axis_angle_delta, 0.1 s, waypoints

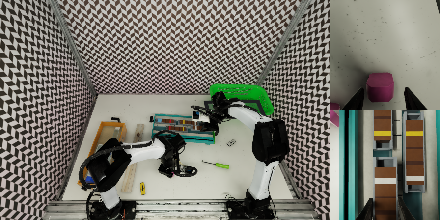R 386 -136 101, 6 46 -88, 100 -9 2, 30. L 165 40 43, -12 -21 -97, -90 43 2, 52. Camera -129 80 883, 63 -1 -77, -1 -100 1

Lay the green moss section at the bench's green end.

right position: -0.3 -0.1 -1.2; rotation: -0.51 0.85 0.12 1.2; gripper: 1.8
left position: 0.3 -0.4 -0.5; rotation: -0.81 -0.48 0.34 1.4; gripper: 5.3
